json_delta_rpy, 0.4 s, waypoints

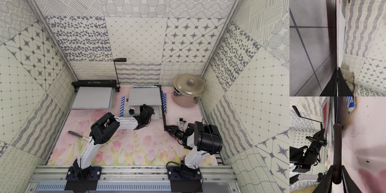R 276 -222 44, 57 78 -27, -1 -32 -95, 22. L 451 -61 81, 95 1 -32, 32 3 95, 2. Camera -121 -52 888, 64 -1 -77, 0 -100 1

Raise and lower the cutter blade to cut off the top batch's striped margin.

{"right": {"position": {"x": -2.3, "y": 1.6, "z": -1.1}, "rotation": {"roll": 0.6, "pitch": 0.2, "yaw": 1.3}, "grip": 0.40}, "left": {"position": {"x": -12.1, "y": 11.3, "z": 35.2}, "rotation": {"roll": 0.6, "pitch": -7.8, "yaw": 0.2}, "grip": 0.00}}
